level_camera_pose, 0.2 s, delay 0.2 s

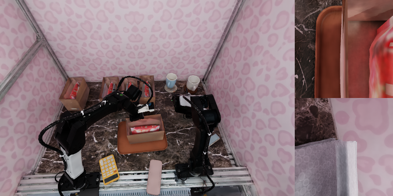R 362 805 490, 89 46 6, 46 -88 -15, 6. L -24 738 422, 47 88 5, 12 0 -99, 4. Camera 881, 1 79 61, 100 -1 0
R591701373589546506546412485006 L494685356547588505512500401004

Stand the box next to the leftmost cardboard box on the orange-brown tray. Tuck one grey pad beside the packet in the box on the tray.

R579681367576562521559422519003 L492687353545589499510494401036
